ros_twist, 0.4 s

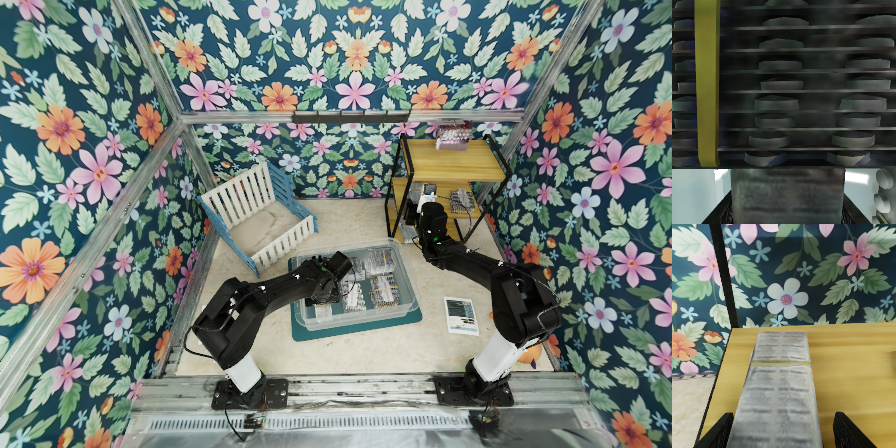R 515 -213 220, 97 -10 -21, -11 -99 0, 61. L 261 118 47, 26 5 -96, 15 -99 -2, 57. Camera -120 73 885, 63 -1 -77, -1 -100 0

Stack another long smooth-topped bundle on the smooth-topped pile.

right_twist: {linear: {x: 0.000, y: 0.000, z: 0.000}, angular: {x: 0.00, y: 0.00, z: 0.00}}
right_gripper: {position: 0.061}
left_twist: {linear: {x: 0.001, y: 0.001, z: 0.000}, angular: {x: 0.00, y: 0.00, z: 0.00}}
left_gripper: {position: 0.057}
